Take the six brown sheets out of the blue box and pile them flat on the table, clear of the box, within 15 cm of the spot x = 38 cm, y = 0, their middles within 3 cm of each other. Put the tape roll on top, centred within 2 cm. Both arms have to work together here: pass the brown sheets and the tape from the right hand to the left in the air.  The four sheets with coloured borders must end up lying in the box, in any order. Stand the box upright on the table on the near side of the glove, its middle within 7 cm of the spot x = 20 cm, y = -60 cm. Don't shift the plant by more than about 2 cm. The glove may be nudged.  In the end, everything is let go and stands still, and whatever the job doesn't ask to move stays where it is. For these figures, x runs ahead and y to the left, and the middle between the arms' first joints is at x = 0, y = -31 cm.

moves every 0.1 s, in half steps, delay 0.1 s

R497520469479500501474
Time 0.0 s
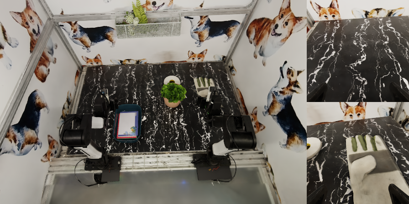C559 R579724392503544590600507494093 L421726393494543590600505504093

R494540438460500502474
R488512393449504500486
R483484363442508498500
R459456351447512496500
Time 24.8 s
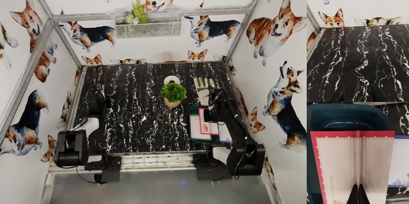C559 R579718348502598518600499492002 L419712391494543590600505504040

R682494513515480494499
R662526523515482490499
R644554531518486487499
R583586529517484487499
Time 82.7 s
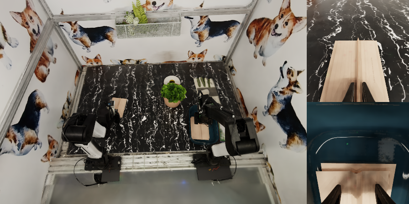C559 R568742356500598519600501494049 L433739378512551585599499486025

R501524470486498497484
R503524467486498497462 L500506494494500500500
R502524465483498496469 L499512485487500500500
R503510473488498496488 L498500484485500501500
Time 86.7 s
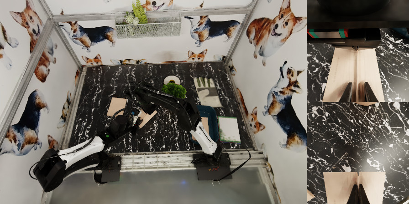C559 R489718364514598515573500432002 L477717350559550563573499432011

L499506496
L499506496
L499506496
L499506496
L499506498
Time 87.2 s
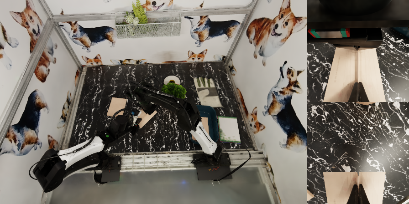C559 R489718364514598514573499432002 L476717349559550563573500432002

L499504498
L499504498
hold
hold
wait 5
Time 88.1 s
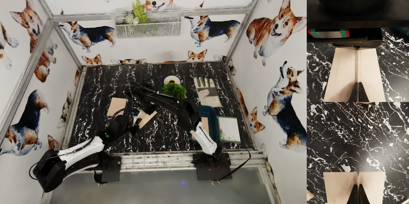C559 R488718364514598514573499432002 L476717349559551563573500432002

hold
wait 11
R501498502502500499540
R501498502502500499540
R509488496499500496527 L503494501
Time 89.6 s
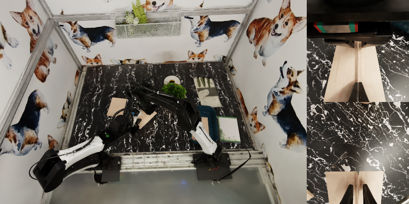C559 R488718364514598514573499432028 L476719348557554562573500432002

R517480489495500493500 L509478507507500491499
R507466495499500496500 L507476512509498490498
R497458503503500501500 L503476514509498490498
R504468499505490509516 L477478534511488489498
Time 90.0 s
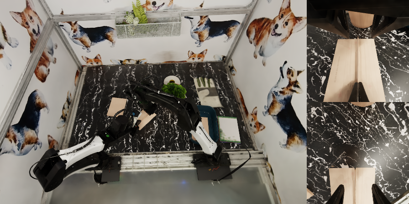C559 R489714364514598514573499432043 L475720348557556561573500432002

R517492489508480510516 L450478555515480488498
R574506459504466505509 L403480590517460489498
R606492447508454510500 L375480611522450490498
R640488446507446512500 L351488622521440492498
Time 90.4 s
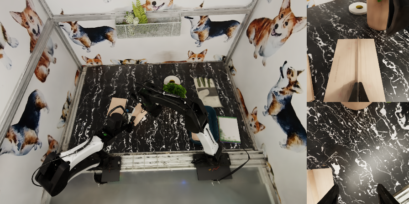C559 R499714357515598514579497439058 L464721357547553571584499445002

R650492455505442513500 L343496623518436496498
R659510481504438511500 L366506599512448498498
R662524493503432507500 L392502581510458498498
R661532519504430505500 L437478560515476499498
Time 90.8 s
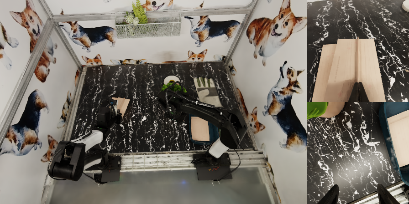C559 R530713348509598518591499459058 L438729372519556580598499478002

R658534539506428504500 L471466547515488499498
R640534554505440502500 L490462536516496498498
R623536561505448502500 L495466527515496499498
R577528546501460502500 L496472523513498500498
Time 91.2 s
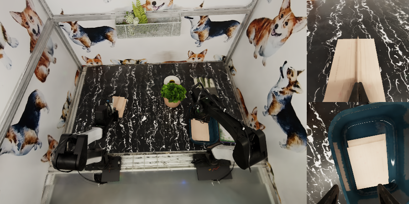C559 R561717351506598518597498476058 L433730376513556582599499485002

R543520529499470503500 L498472522513498500498
R506514517500476504500 L497472520511498500498
R496512512500484506500 L497472520511498500498
R491510510500490506500 L496476518510498498498
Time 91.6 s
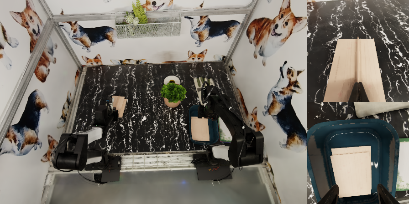C559 R571719354506598518599497487058 L433729376513555583599499485002

R489510511500494506500 L497482514508498499498
R489510511500494506500 L496490508
R488510509500496506500 L499496503
R490508508502496506500
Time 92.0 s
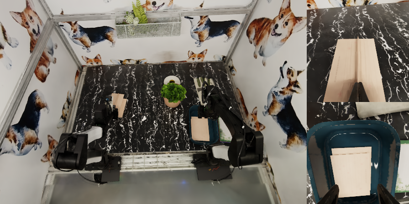C559 R570720355505598518599497489058 L433726378513551585599499486002

R493506505
R497502503
hold
hold
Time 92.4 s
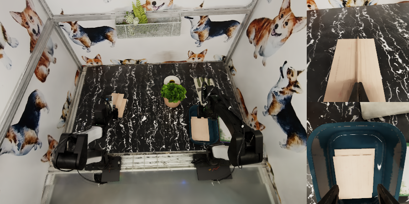C559 R569721355503598518600499491058 L433726378513551585599499486002

hold
hold
R497510514506498500500 L501494508506500500498
R490520531513496501500 L502488516515500499498
R484556532513494501500 L500506517516500498498
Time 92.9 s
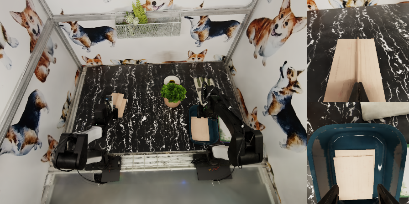C559 R569721356502598520600500491058 L433726379513550586599499486002

R480584531513492501500 L500530513515500499498
R483596517507492502500 L500560496504500499498
R485588512504494500500 L499572485496500500498
R490558508504496500500 L499550485496500501498
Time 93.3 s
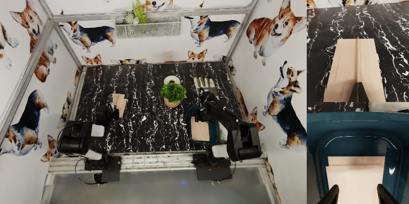C559 R569736356502598519600500493058 L433733380513549586599499486002

R493538498500496500500 L500528487498500501498
R497526486496496500500 L500510489
R498528473489496498500 L500508487
R498526471487498499500 L499512485
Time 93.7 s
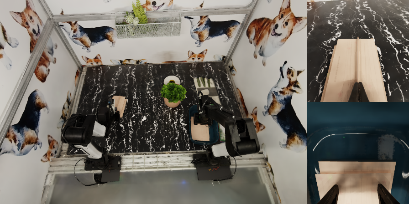C559 R568742355501598519600500494058 L433737380513550586599499486002

R500526470486498497500 L498516484
R500524470486498497495 L498518484494500500498
R500524470486498497495 L498518484494500500498
R501524470486498497489 L500516487494500500538
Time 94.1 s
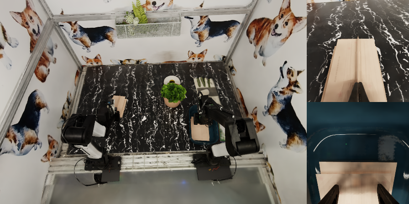C559 R568742355501598519600500494056 L433737380513550586599499486002

R503524469486498497491 L499512492496500501538
R503524467486498497480 L500506496498500501526
R503524467486498497484 L499502498
R504524464483498496462 L499506492494500500500
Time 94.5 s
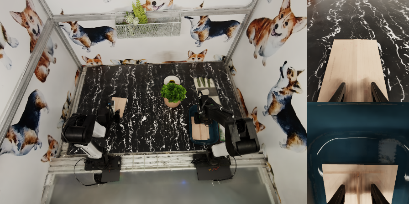C559 R568742356500598520600501494035 L433739378513552585599499486039

R504524464483498496469 L499512485487500500500
R504510471488498496488 L498500484485500501500
R503496480490498495500 L499484485487500500500
R504482466483498496500 L499464492492500501500
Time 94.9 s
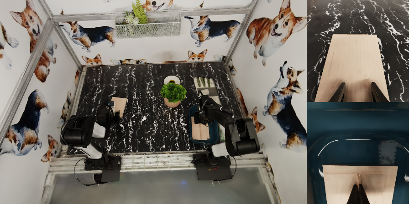C559 R568742357500598521600501494002 L433739376513555582599499486039

R507468455477496496500 L499456498494500500500
R511422462479498495499 L500452500494500500500
R511378479488500496499 L499452498492500501500
R502362493499508496499 L499452496492500501500
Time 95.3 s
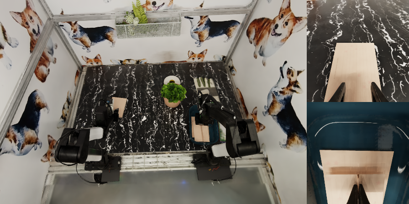C559 R568736353502599513600499495002 L433731377513554583599499486039

R498372488500516496499 L500450496492500501500
R460422457498536494499 L500452496492500501500
R424456441500554494499 L500450496492500501500
R372480433502562495499 L514450486494506500500
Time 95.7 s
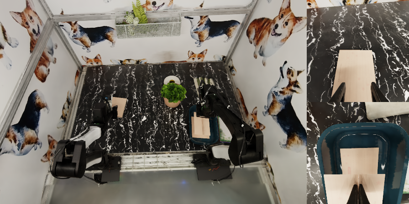C559 R564718354503598518599499489002 L433723377513554583599499486039

R349484444507570497499 L528448479496512500500
R335486474507572497499 L555454458496524500500
R331490499507574495499 L579460443498532501500
R335492528506574493499 L601472428498540501500
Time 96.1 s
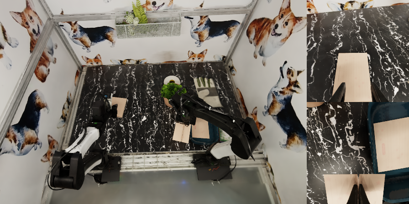C559 R535717345507599515596498472002 L436715374516554582598499481039

R338492541505570492499 L607482421498544501500
R350492556505564490499 L610492418498544501500
R363492566504558488499 L608500417498544501500
R388494565505544492499 L608504417498542501500
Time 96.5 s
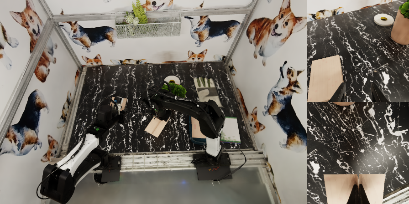C559 R503718355510599513584498445002 L455710362538551577590499456039

R411496559507530497499 L601502422498540501500
R465496526504518492499 L586496440503532497500
R497494503503510490499 L571490456506526493500
R519496489501506487499 L545504483507514491500
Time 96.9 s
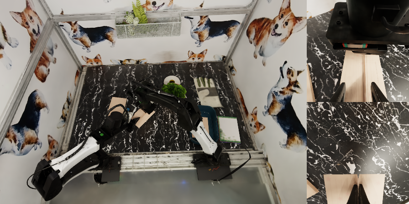C559 R486718365508599514575504434002 L472710350556550566576500435039

R519498489501504487499 L531514503507506491500
R516498492502504489499 L515534507501502497500
R514498493502502489499 L510540503498500501500
R511498494501502491499 L506520500
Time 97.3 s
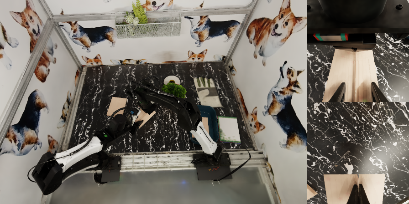C559 R488718365511598514574501432002 L476716349559551563573500432039

R504498494 L504506499501500497500
R500496496 L501504497
L500506496
L499506496
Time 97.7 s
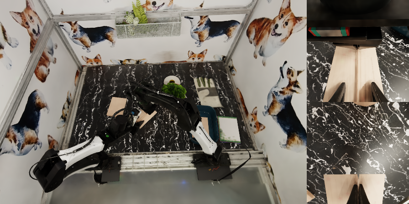C559 R489718364515598515573500432002 L476717350559550563573499432039

R497502497 L498508494
R497502499 L498508494
L498508494
L498508494497500503461
